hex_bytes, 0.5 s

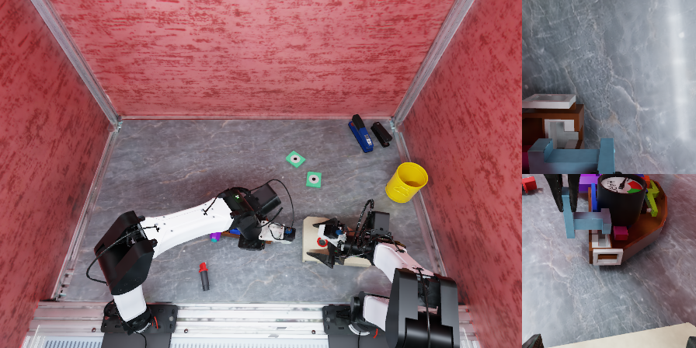R 152 844 288, -87 40 30, 29 -10 95, 80. L -6 842 283, 25 97 -4, -17 0 -99, 10. Camera 924, -1 85 52, 100 1 0

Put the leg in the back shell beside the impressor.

8008008008008008002A27E880A8358017FF7FBFFF
